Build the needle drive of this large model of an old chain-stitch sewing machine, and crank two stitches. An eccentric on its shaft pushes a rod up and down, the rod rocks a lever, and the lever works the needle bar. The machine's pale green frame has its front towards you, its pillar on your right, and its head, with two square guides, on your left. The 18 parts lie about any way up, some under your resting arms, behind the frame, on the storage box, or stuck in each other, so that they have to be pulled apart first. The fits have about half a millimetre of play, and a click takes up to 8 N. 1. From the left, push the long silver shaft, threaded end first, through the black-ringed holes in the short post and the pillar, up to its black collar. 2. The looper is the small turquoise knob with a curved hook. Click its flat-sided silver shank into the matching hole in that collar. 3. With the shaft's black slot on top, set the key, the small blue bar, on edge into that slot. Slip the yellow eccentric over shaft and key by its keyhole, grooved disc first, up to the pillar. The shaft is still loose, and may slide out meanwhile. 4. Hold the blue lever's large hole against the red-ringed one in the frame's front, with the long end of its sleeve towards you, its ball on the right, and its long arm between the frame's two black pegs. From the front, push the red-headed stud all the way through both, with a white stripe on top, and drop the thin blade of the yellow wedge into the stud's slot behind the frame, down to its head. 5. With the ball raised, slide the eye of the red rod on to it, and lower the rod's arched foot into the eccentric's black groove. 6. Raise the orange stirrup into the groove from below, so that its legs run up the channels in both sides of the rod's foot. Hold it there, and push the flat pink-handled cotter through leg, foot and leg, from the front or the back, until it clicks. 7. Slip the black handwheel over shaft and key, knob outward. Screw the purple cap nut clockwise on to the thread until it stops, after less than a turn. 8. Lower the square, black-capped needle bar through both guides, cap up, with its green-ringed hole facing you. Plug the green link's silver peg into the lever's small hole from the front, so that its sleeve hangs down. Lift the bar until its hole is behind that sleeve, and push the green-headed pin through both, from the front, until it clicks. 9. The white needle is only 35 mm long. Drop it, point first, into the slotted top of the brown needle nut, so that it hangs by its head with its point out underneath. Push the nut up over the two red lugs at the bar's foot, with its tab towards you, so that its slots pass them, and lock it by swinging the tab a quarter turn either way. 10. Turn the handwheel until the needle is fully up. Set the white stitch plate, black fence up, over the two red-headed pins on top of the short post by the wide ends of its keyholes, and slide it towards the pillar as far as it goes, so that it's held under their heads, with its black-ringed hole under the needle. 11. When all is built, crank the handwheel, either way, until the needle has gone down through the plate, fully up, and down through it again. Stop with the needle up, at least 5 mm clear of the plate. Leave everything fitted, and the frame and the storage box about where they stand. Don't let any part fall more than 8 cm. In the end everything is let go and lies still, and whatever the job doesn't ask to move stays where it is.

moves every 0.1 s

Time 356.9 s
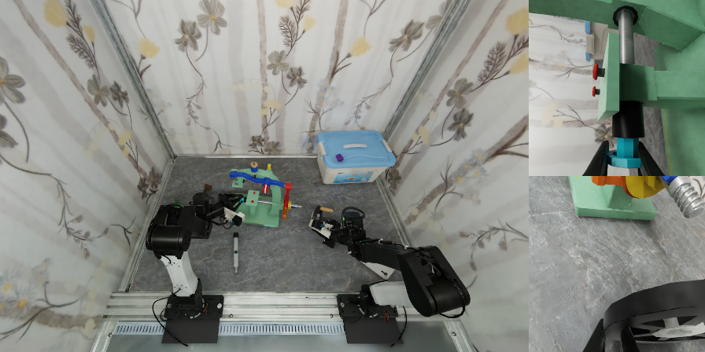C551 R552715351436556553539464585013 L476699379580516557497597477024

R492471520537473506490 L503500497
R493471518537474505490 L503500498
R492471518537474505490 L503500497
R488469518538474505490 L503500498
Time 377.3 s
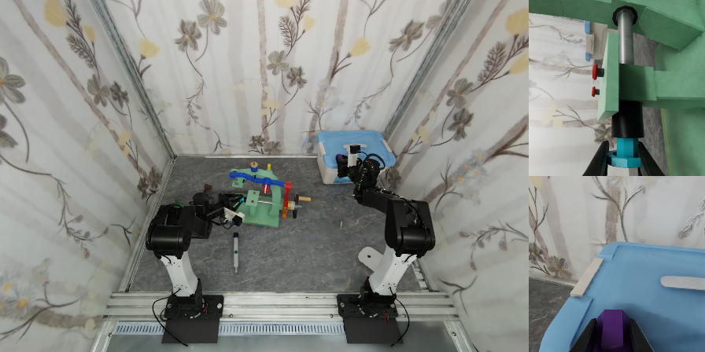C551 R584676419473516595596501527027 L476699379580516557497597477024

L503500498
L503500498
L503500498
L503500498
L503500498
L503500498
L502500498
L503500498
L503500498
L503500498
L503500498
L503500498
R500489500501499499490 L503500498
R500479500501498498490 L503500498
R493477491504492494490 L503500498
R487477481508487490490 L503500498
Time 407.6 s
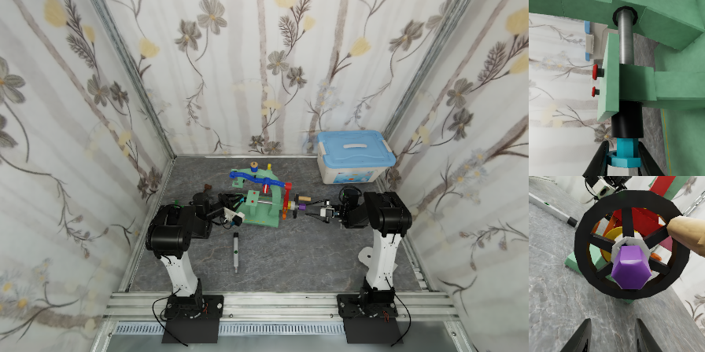C551 R546710371401505509505439579037 L476699379580516557497597477024

R500476498535502498500 L503500498
R500475497534503499500 L502500498
R500474497535503499500 L503500498
R500474496535503499500 L503500498
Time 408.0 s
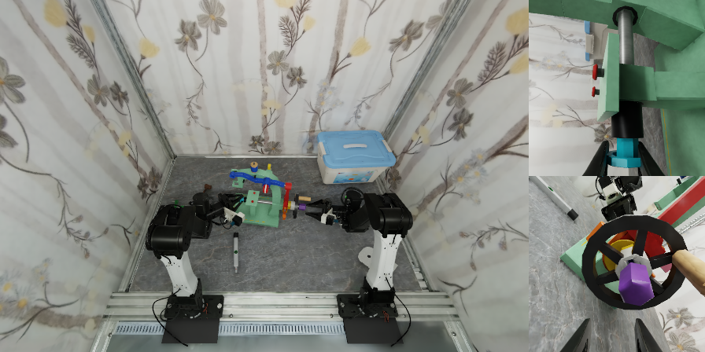C551 R546707369401503511504421561037 L476699379580516557497597477024

R500474495534503499500 L502500498
R500475494532503499500 L503500498
R500475494530503499500 L503500498
R500477497523503500500 L502500498
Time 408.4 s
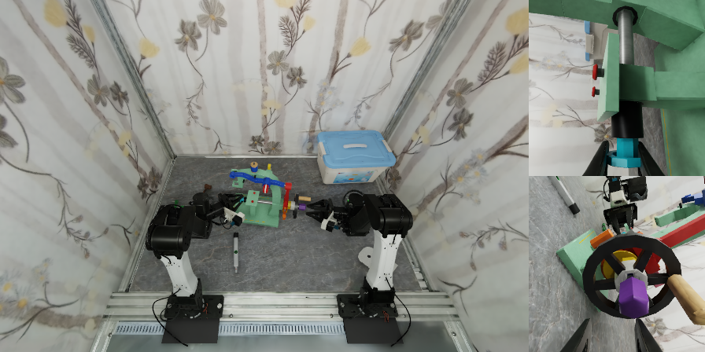C551 R546704367401501512504409541037 L476699379580516557497597477024

R499479499517503500500 L502500498
R499482501512503500500 L503500498
R499485500508502500500 L503500498
R499486500507502500500 L503500498
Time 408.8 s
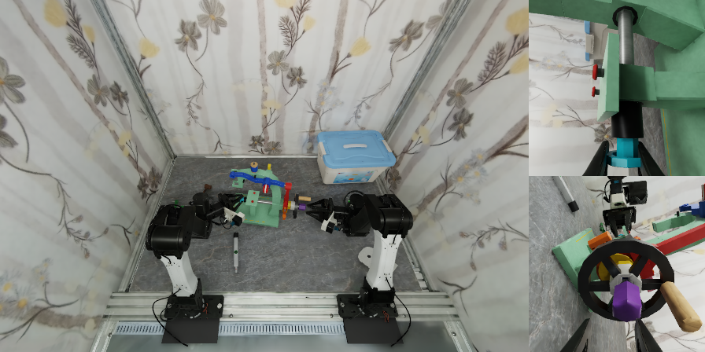C551 R546702367401500512504406535037 L476699379580516557497597477024

R499486500507502500500 L502500498
R500488500506502500500 L502500498
R500493500504502500500 L503500498
R500497500 L503500498
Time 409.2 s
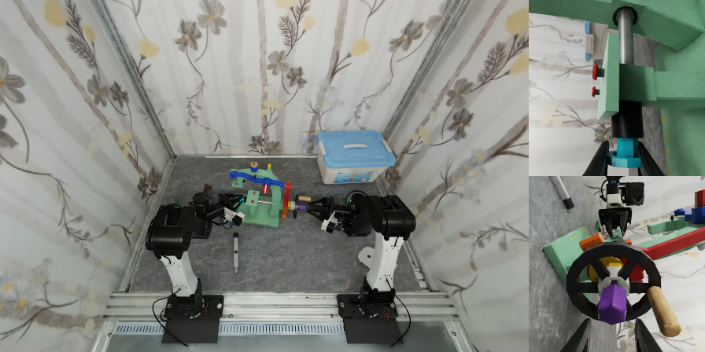C551 R546699367401500514504404529037 L476699379580516557497597477024

L502500498
L503500498
L503500498
L502500498
R494500501 L502500498
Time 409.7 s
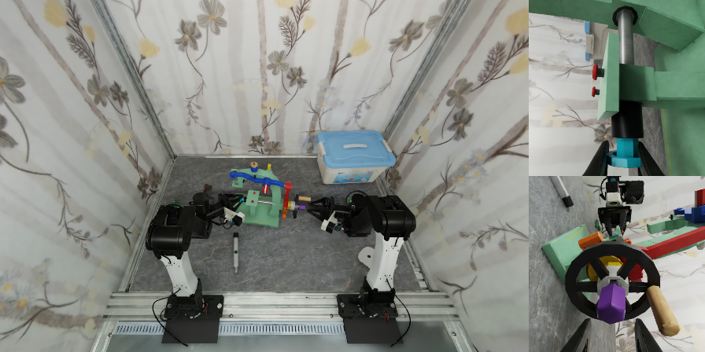C551 R546699367401500515505404528037 L476699379580516557497597477024

R490500501 L503500498
R487500502498500500500 L503500498
R489500502 L502500498
R491500502 L502500498
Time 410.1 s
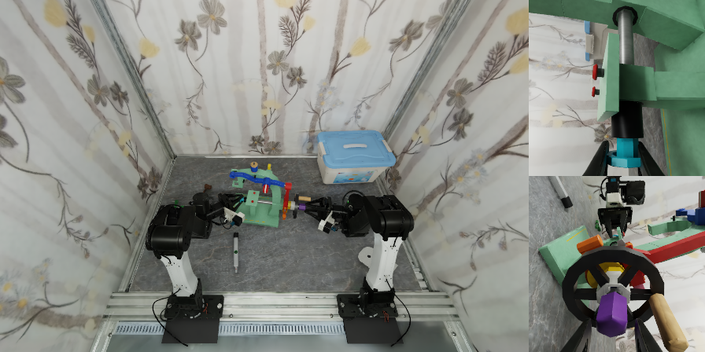C551 R543699367401500515504404528037 L476699379580516557497597477024

R492500503497500501500 L503500498
R490501503497499501500 L503500498
R489501503497499501500 L502500498
R489502503 L503500498
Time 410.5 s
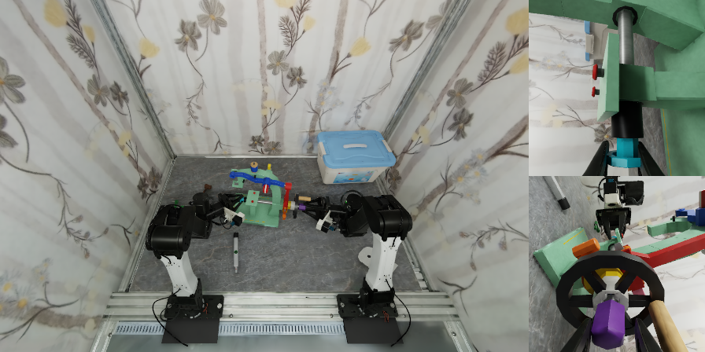C551 R541698367401499514505405529037 L476699379580516557497597477024

R492503503 L503500498
R495504503 L503500498
R498504504 L502500498
R498504503 L503500498
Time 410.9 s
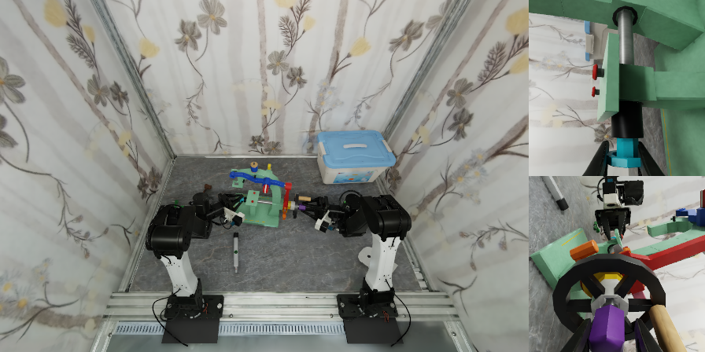C551 R540698367401499514505405530037 L476699379580516557497597477024

R498504503 L503500498
R498505502 L502500498
R498506501 L503500498
R499505500 L503500498
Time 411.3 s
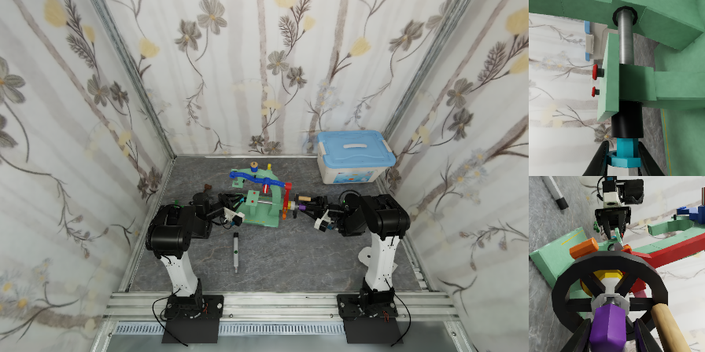C551 R539699368401499514505405531037 L476699379580516557497597477024

R499503500 L503500498
L503500498
L503500498
L503500498
L502500498
R500500500500500500495 L502500498
R500500500500500500495 L503500498
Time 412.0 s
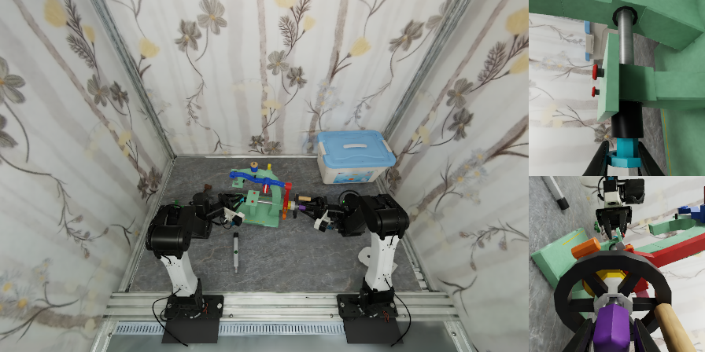C551 R539699368401499514505405531034 L476699379580516557497597477024

R500500500500500500495 L503500498
R500500500500500500495 L503500498
R500500500500500500495 L502500498
R500500500500500500495 L502500498
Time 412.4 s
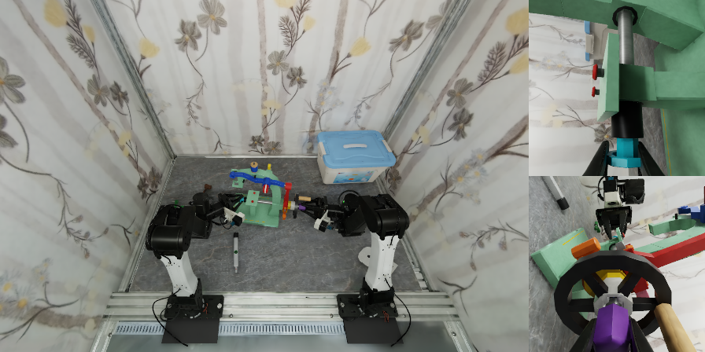C551 R539699368401499514505405531026 L476699379580516557497597477024

R500500500500500500495 L503500498
R500500500500500500495 L503500498
R500500500500500500495 L503500498
R500500500500500500495 L502500498
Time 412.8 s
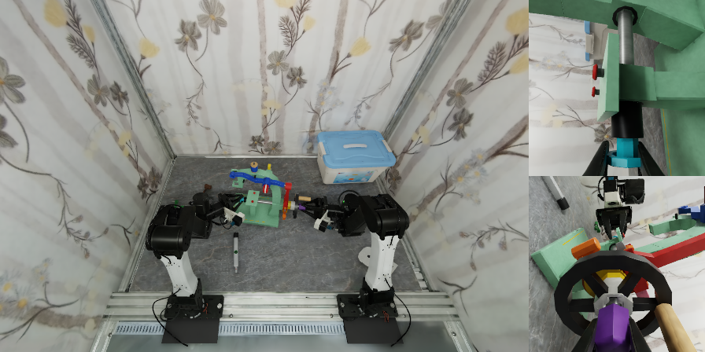C551 R539699368401499514505405531025 L476699379580516557497597477024

R501500500500500500508 L503500498
L503500498
L502500498
L502500498
L503500498
L503500498
L502500498
L503500498
L503500498
L502500498
L503500498
L503500498
L502500498
R499500500481500502500 L502500498
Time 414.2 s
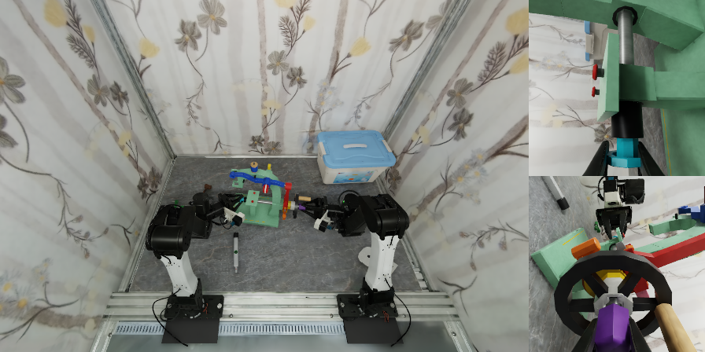C551 R539699368401499514505406533025 L476699379580516557497597477024

R499500500462500505500 L503500498
R499499500446500507500 L503500498
R499499500437500508500 L502500498
R499499500432500509500 L502500498
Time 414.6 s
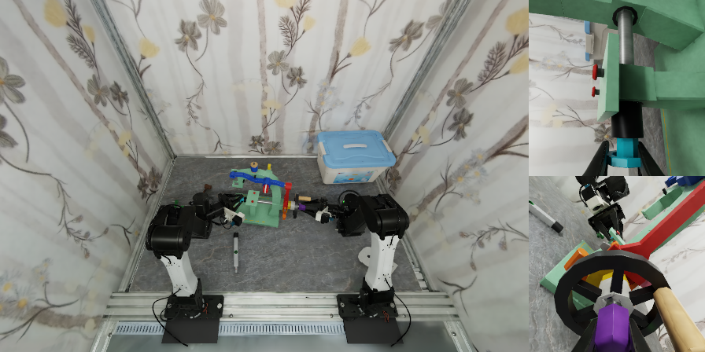C551 R539699368401499514511430571025 L476699379580516557497597477024

R499499500430500509500 L503500498
R498499500429500509500 L503500498
R498500500428500509500 L502500498
R498500500427500509500 L502500498
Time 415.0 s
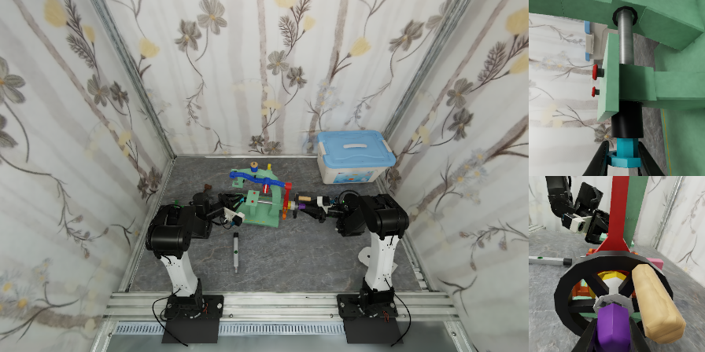C551 R539699368401499515515489598025 L476699379580516557497597477024

R499500500427500509500 L503500498
R499500499427500509500 L503500498
R498500499427499509500 L502500498
R498500499427499509500 L502500498
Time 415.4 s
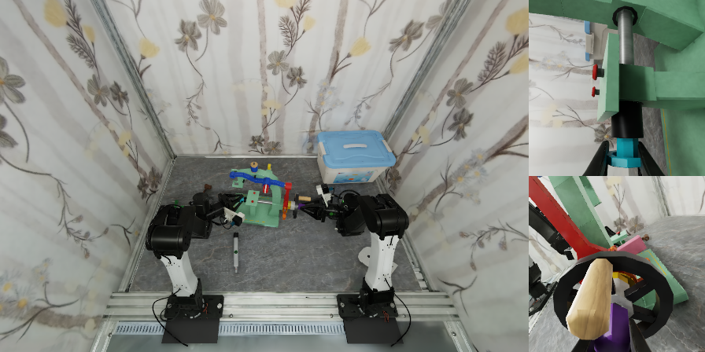C551 R538699368401500515512554583025 L476699379580516557497597477024

R499500499427499509500 L502500498
R499499499428500509500 L503500498
R499500500429500509500 L503500498
R499499500429500509500 L503500498
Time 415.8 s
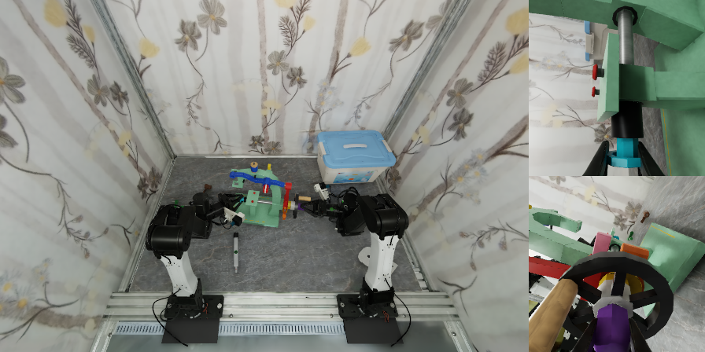C551 R538699368401501515505596529025 L476699379580516557497597477024

R498499499430499509500 L502500498
R499499499441499507500 L502500498
R499499499452500506500 L503500498
R499499500469500504500 L503500498
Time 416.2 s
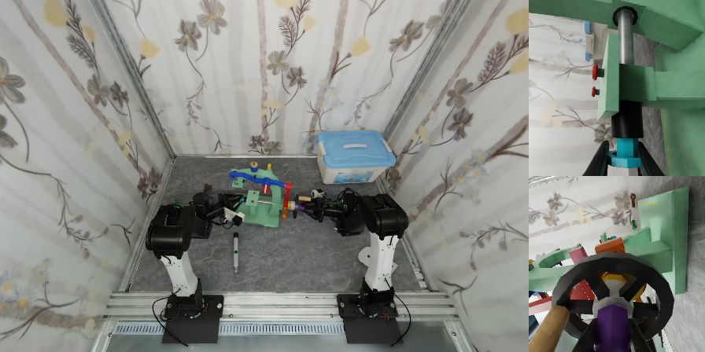C551 R538699368401501514497596473025 L476699379580516557497597477024

R499499500482500502500 L503500498
R499499499492500501500 L503500498
R499499499496499501500 L502500498
L503500498
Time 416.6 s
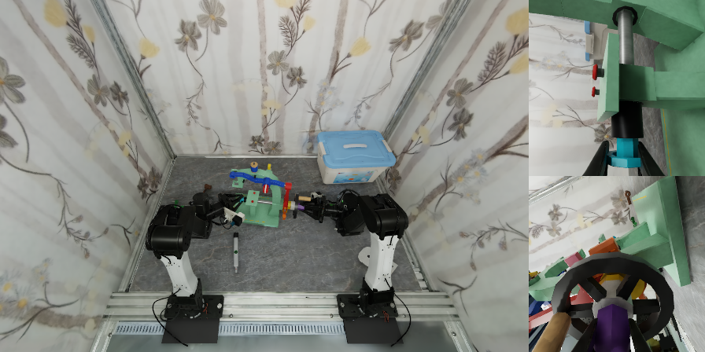C551 R538699369401501514495592461025 L476699379580516557497597477024

L502500498
L502500498
L503500498
L503500498
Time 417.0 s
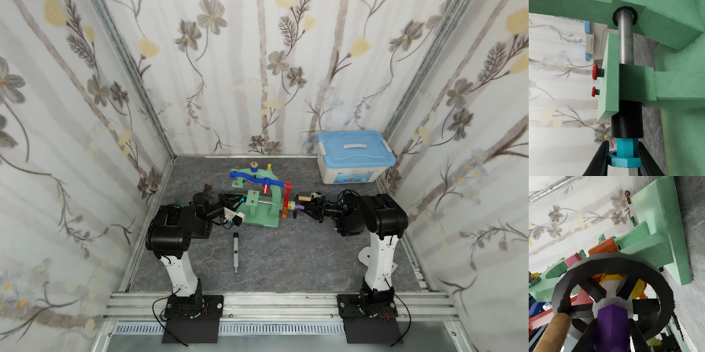C551 R538699369401501514495592460025 L476699379580516557497597477024

L502500498
L503500498
L503500498
L502500498
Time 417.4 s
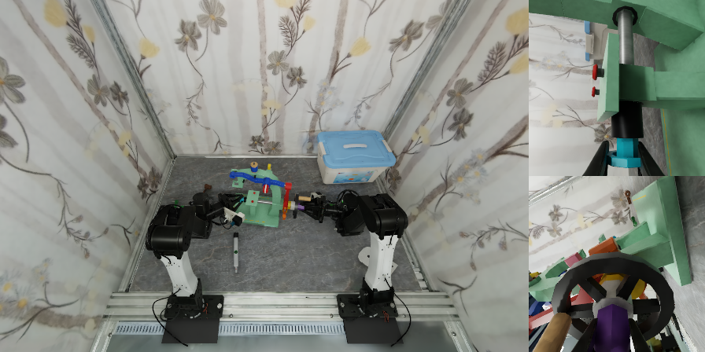C551 R538699369401501514495592461025 L476699379580516557497597477024

R500499500502500500514 L502500498
R500499500501500500508 L503500498
L503500498
L503500498
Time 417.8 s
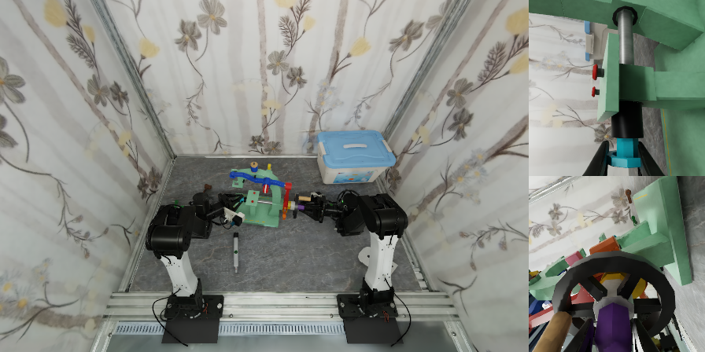C551 R538699368401501514495592461033 L476699379580516557497597477024

L502500498
L502500498
L503500498
L503500498
L503500498
L502500498
L503500498
L503500498
L502500498
L502500498
L503500498
L503500498
L502500498
L502500498
L503500498
L503500498
R500501500507498499500 L502500498
R500501500514496499500 L502500498
R500501501532497496500 L503500498
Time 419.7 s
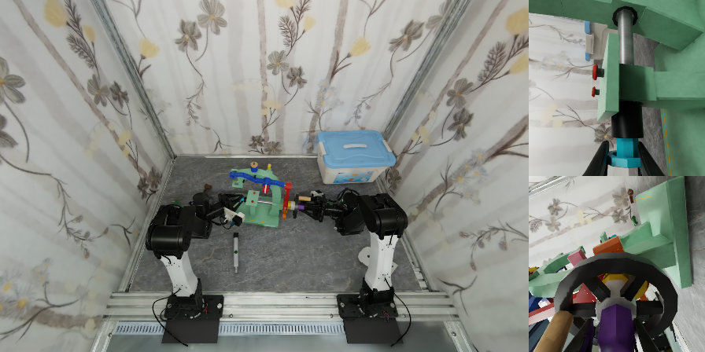C551 R538699369401500512497595470033 L476699379580516557497597477024

R501502500546498494500 L503500498
R501502499557499492500 L503500498
R501500499563499492500 L503500498
R501496500567500491500 L502500498
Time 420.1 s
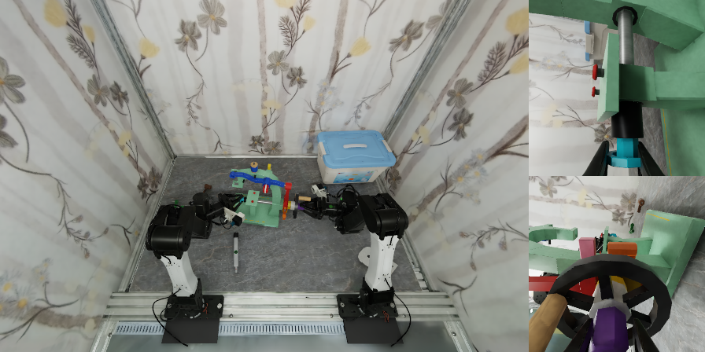C551 R538700369401502512504598520033 L476699379580516557497597477024

R501496499568500491500 L502500498
R501496499569500491500 L502500498
R501497499569500491500 L503500498
R501497498570501491500 L503500498
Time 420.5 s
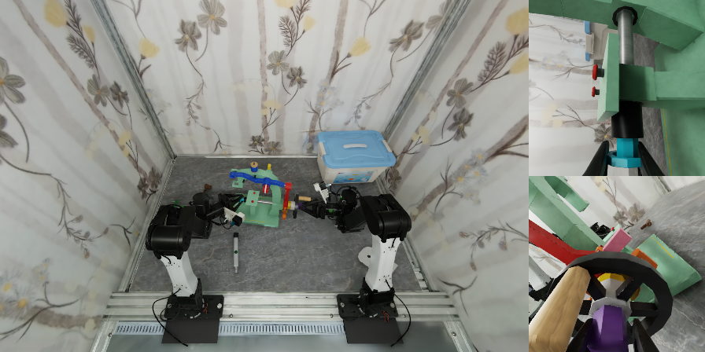C551 R538700369401503512511564576033 L476699379580516557497597477024

R501496498570501491500 L503500498
R501496497567501491500 L502500498
R501496497564501492500 L502500498
R501496498545501494500 L502500498
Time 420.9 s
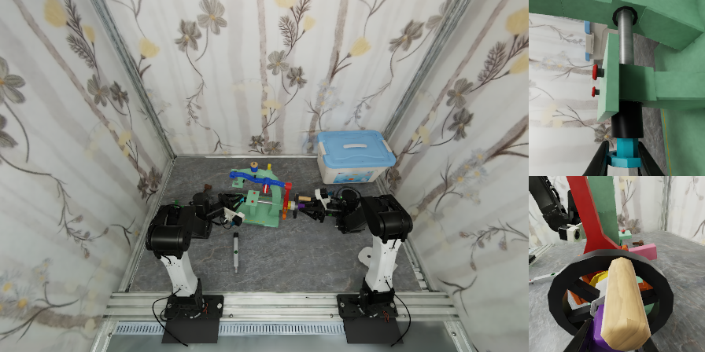C551 R538700368401503514514507599033 L476699379580516557497597477024

R500496498527501496500 L503500498
R500496498514501498500 L503500498
R500496498507501499500 L502500498
R501496497503501500500 L502500498
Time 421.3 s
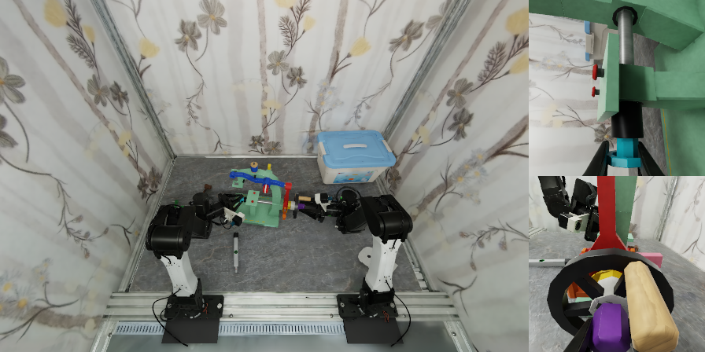C551 R538700369401503515514489598033 L476699379580516557497597477024

R501496497 L503500498
R501496498 L503500498
R500496499 L502500498
R500498500 L502500498
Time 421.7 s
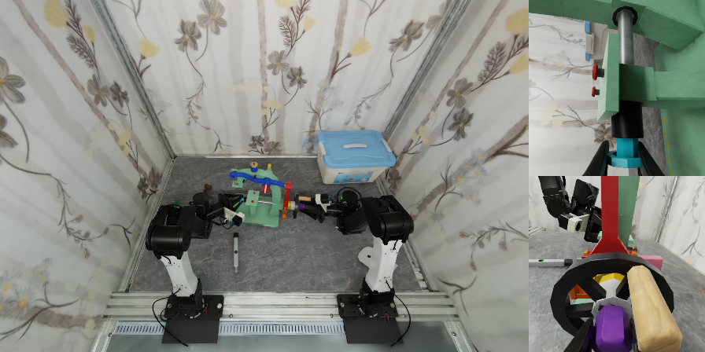C551 R538699368401503516515487598033 L476699379580516557497597477024

L503500498
L503500498
L503500498
L502500498
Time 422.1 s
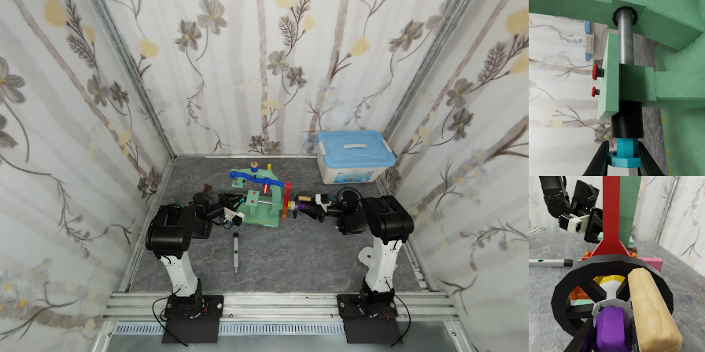C551 R538698368401503516515487598033 L476699379580516557497597477024

L502500498
R500501500503500500500 L503500498
R500501500508499499500 L503500498
R500501500516499499500 L502500498
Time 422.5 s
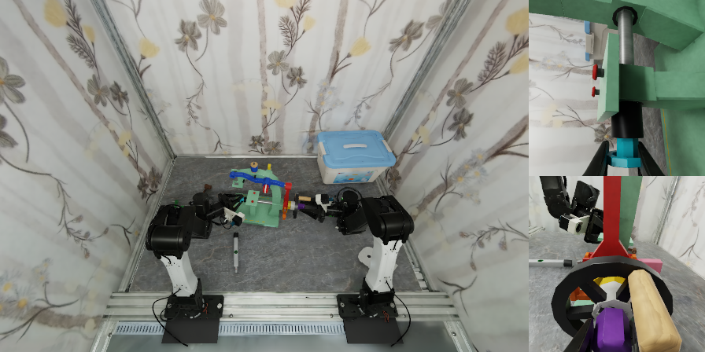C551 R538698368401502516515484598033 L476699379580516557497597477024

R500502500522499498500 L502500498
R501503501527499498500 L503500498
R501507501528500497500 L503500498
R501509501526500498500 L502500498
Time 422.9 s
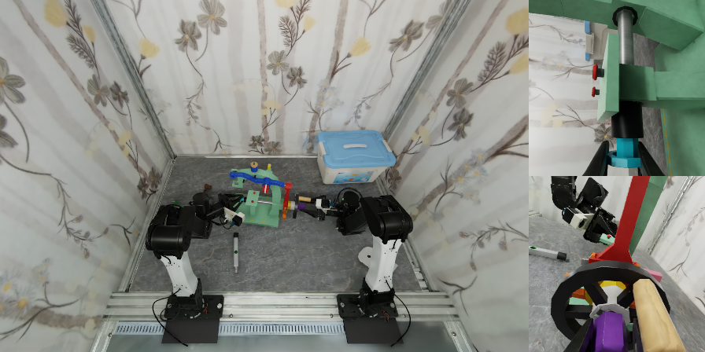C551 R538697368401500515514462591033 L476699379580516557497597477024

R502508501523500498500 L502500498
R502507501516500498500 L503500498
R501506501510500499500 L503500498
R501505501506500499500 L502500498
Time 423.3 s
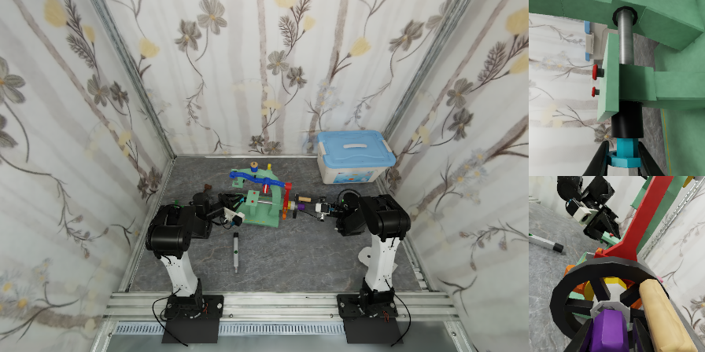C551 R538698368401500515513450585033 L476699379580517557497597477024

R502505501505500499500 L503500498
R502505501504500499500 L503500498
R501505501503500499500 L502500498
R501505501 L503500498
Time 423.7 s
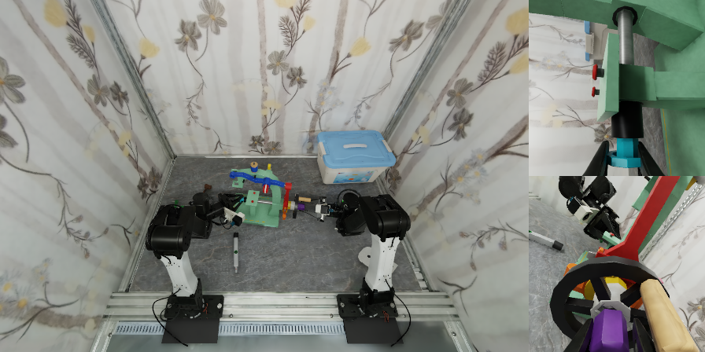C551 R538698368401500515513446583033 L476699379580517557497597477024

R501505501 L503500498
R501504501 L502500498
R500503501 L502500498
L503500498
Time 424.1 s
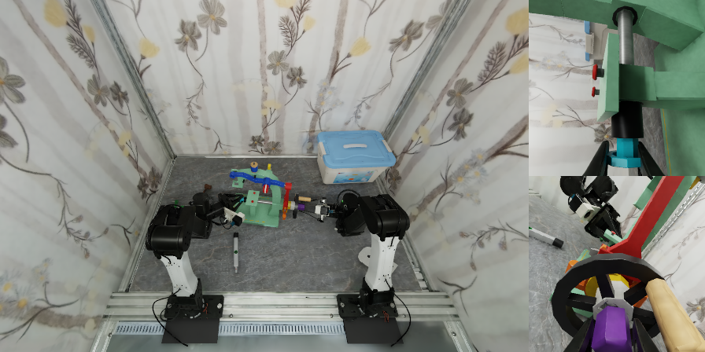C551 R538699368401500515513445583033 L476699379580517557497597477024

L503500498
L502500498
R500500501499500501495 L502500498
R500500501499500501495 L503500498
R500500501499500500495 L503500498
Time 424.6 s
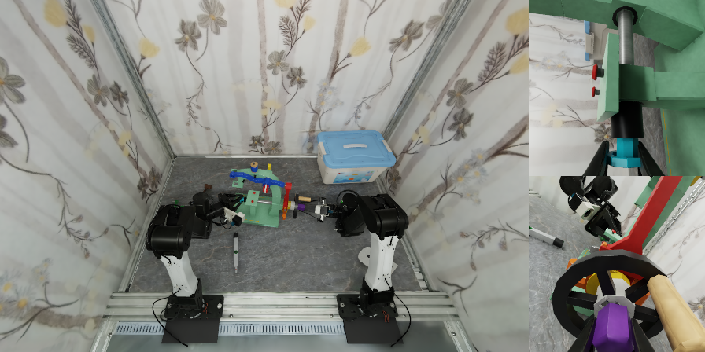C551 R538700368401500515513446583028 L476699379580517557497597477024

R500498501500500500495 L502500498
R500497500500500500495 L503500498
R500497500500500500495 L503500498
R500497500500500500495 L503500498
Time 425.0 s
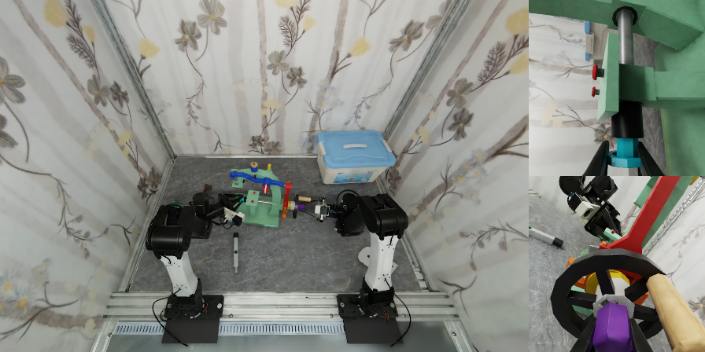C551 R538700368401500515513446583027 L476699379580517557497597477024

R500498500500500500508 L502500498
R500498500 L502500498
R500498500 L503500498
R500498500 L503500498
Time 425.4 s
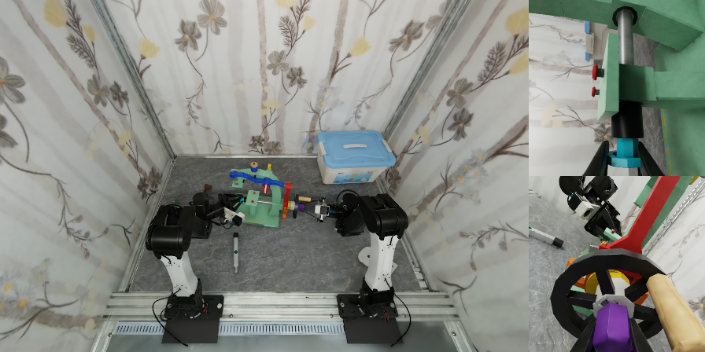C551 R538700368401500515513446584027 L476699379580517557497597477024

R500498500 L502500498
R500498500 L502500498
R500498500 L503500498
R500498500 L503500498
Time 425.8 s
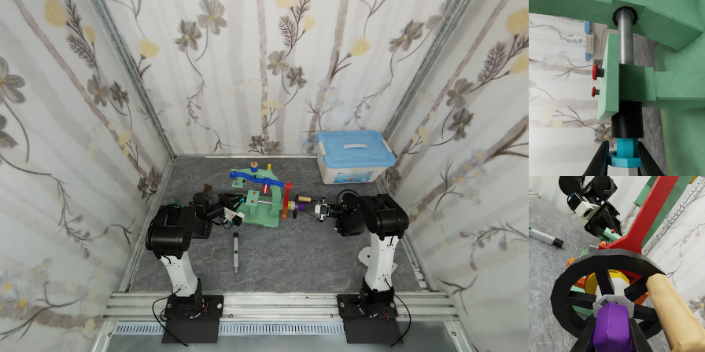C551 R538700368401500515513447584027 L476699379580517557497597477024

L502500498
L502500498
L503500498
L503500498
L502500498
R500498499494499501500 L503500498
R500498499486499503500 L503500498
R500498499468499505500 L502500498
R499498499454499507500 L502500498
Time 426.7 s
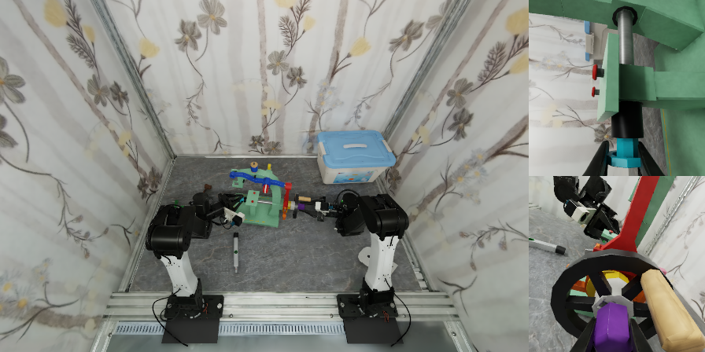C551 R538700368401500515514464592027 L476699379580517557497597477024

R499498499444499508500 L503500498
R499498500438499509500 L503500498
R499498500435500509500 L502500498
R499498500433500509500 L502500498
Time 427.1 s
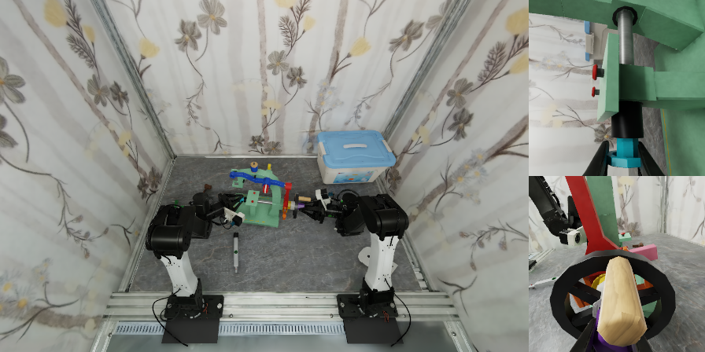C551 R538699368401501515515523596027 L476699379580517557497597477024

R499498501433500510500 L503500498
R500498501432500510500 L503500498
R500498501432500510500 L502500498
R500499501433500510500 L502500498
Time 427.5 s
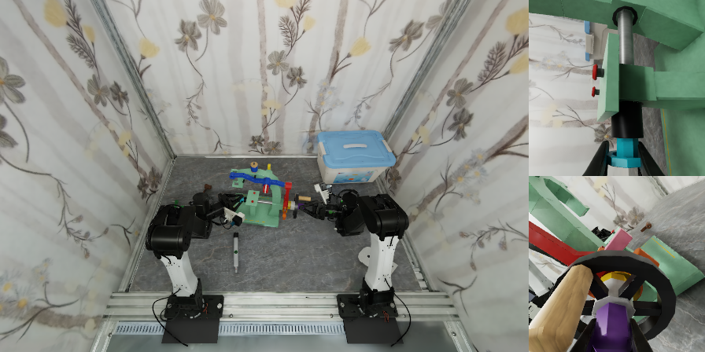C551 R537699368401501514510578561027 L476699379580517557497597477024

R499499501452500507500 L503500498
R500499501469500505500 L503500498
R500500501483500503500 L503500498
R500500501491500502500 L502500498
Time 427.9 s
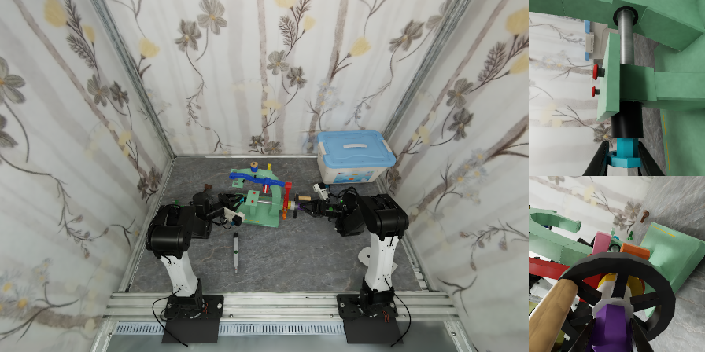C551 R537699368401501515506593535027 L476699379580517557497597476024

R500500501495500501500 L503500498
R500500501496500501500 L503500498
L503500498
L503500498
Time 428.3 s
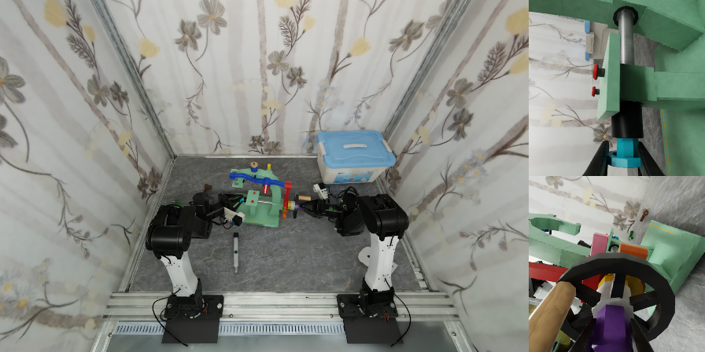C551 R537699368401501515506595531028 L476699379580517557497597476024

L503500498
L503499498
L502500498
L503500498
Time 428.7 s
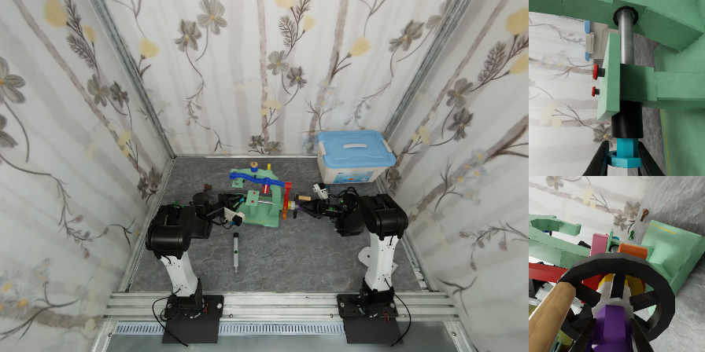C551 R537699368401501515505595530028 L476699379580517557497597476024

L502500498
R499500500502499500514 L503500498
R500500500502500500506 L503500498
L502500498
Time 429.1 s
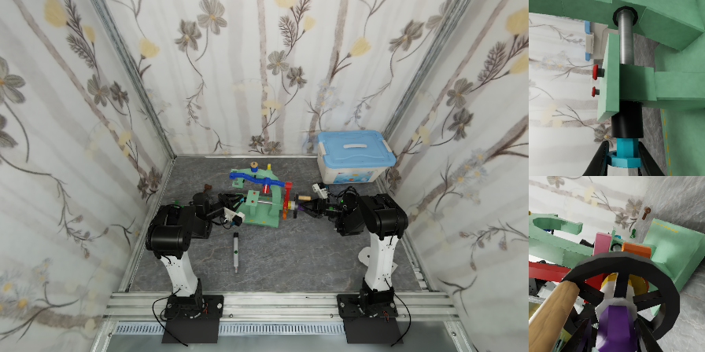C551 R537698368401500514504595530036 L476699379580517557497597477024

R500502501 L502500498
R500502500 L503500498
R500502500 L503500498
R501502501 L503500498
R501502501 L502500498
